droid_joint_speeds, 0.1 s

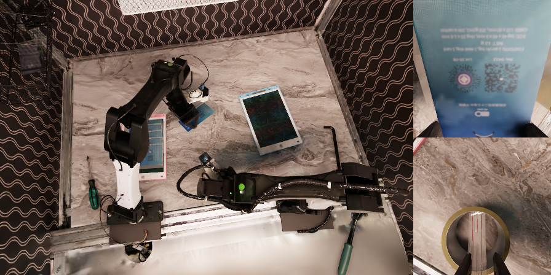R joints 84 88 57 -41 20 45, 96 9 92, 38 25 -89, 57 -82 2, 22. L joints -25 124 103 -80 22 32, 317 93 80, -33 -25 -91, -75 -52 41, 75. Camera -25 36 918, 31 -1 -95, -7 -100 -2

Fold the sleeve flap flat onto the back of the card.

[-0.22, -0.19, 0.23, -0.24, 0.03, -0.28, 0.77, 0.00, 0.00, 0.00, 0.00, 0.00, 0.00, 0.33]
